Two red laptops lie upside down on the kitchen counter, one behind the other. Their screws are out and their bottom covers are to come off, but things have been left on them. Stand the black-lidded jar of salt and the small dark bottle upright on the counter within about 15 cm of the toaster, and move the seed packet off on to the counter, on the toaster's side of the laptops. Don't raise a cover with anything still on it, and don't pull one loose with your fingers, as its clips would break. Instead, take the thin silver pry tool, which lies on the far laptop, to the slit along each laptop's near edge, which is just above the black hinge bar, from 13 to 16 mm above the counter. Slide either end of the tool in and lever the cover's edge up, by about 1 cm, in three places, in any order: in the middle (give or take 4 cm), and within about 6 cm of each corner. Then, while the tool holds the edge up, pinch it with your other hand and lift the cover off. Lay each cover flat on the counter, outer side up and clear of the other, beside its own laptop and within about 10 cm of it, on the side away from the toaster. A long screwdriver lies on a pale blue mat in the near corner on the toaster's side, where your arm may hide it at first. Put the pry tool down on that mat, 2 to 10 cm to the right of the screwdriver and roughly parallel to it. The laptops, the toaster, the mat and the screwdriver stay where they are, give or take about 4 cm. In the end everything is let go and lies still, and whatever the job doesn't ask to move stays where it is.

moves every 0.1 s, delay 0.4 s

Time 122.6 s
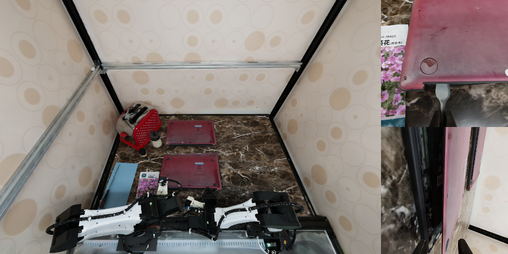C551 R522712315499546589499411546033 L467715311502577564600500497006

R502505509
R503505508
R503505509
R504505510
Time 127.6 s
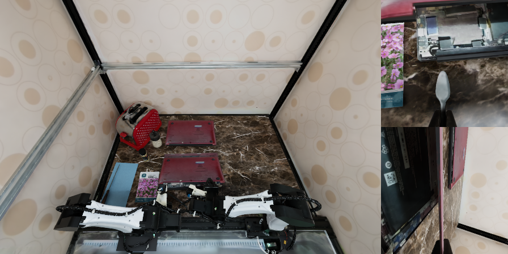C551 R524701325499540592498408540003 L467715301505578563600498495006

R500462506513503503498 L497497502
R501464506512503504498 L497497502
R501464506512503504498 L498497502
R501464506513503504498 L498498502
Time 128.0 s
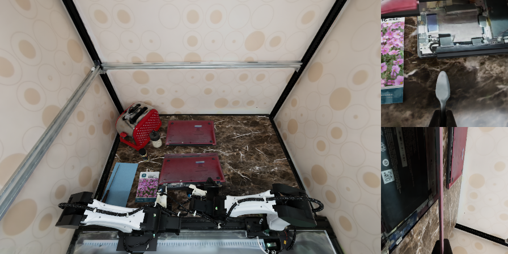C551 R525699325499540592496408540003 L467715300505578563600497495006

R500466506512503504498 L498499502
R500471505511504504498
R501480504509503502498
R503488503507503501498
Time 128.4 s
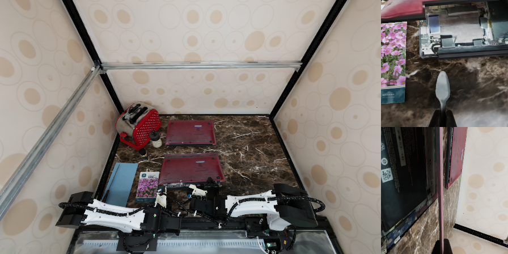C551 R525698326499539592495408539003 L467715301504577563600498497006

R504494502505502500498
R503497501503501500498
hold
hold
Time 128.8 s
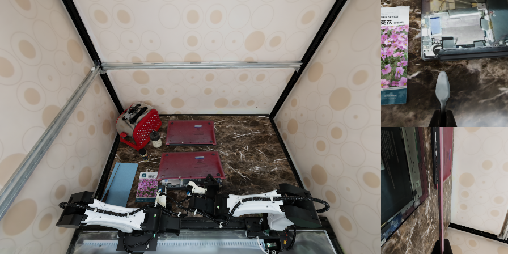C551 R524691327499533594499406533003 L466715301503577564600499497006

R501503500
R500503499
R501503499
R500503499
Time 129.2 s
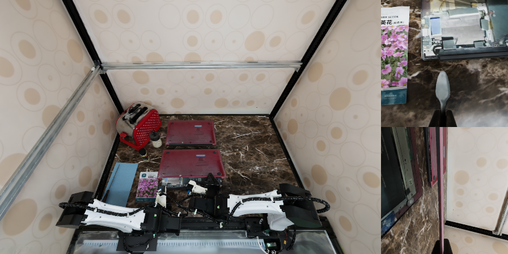C551 R525689327500529596499404529003 L466715301503577564600499497006

R501503500
hold
hold
hold
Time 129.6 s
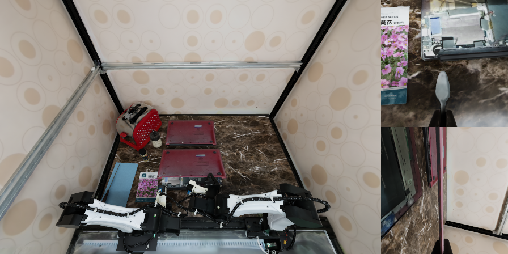C551 R525689327500529596500404529003 L466715301503577564600499497006

hold
R508501505
R517500510
R527500517
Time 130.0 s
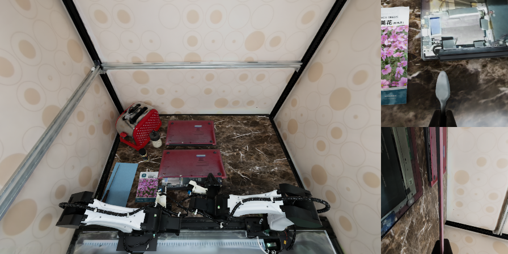C551 R525690327501529596500404529003 L466715301503577564600499496006

R530498522
R519498517
R516498517499496501498 L501500505
R516499519499495501498 L503499510
R513500516499495501498 L503499510
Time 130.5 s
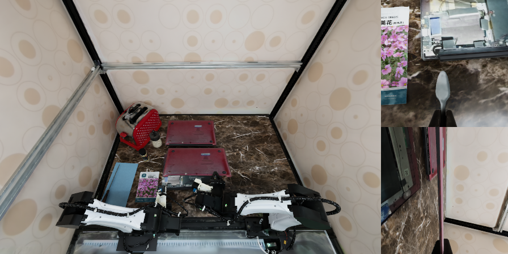C551 R533690330503528596499404529003 L466715301503577564600499496006

R516498519499495501498 L507498517
R514496520499494502498 L511498523
R510497516499493503498 L511499522
R514497517500494503498 L515499522498505499495
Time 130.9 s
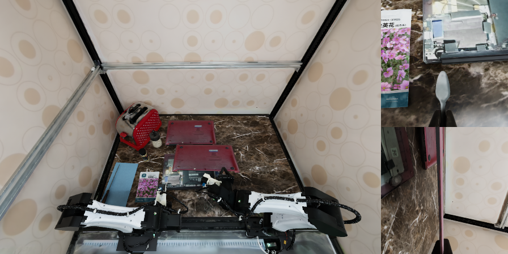C551 R542690335504528596499404529003 L466715302502577564600500497006

R514497518500492503498 L518499524498506498495
R508498515500492503498 L517499520498505498495
R513496516500492503498 L521497524498505497495
R513495516501491503498 L525496527498505496495
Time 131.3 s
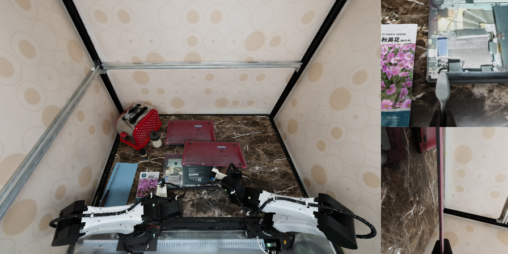C551 R555690342508529595499404529003 L466713310498576565600501502006

R508496512501490503498 L524493525499504494495
R512496512501491503498 L529491530500504492495
R513496512501489503498 L532490534501505491495
R507495510502489503498 L529490530501503492495
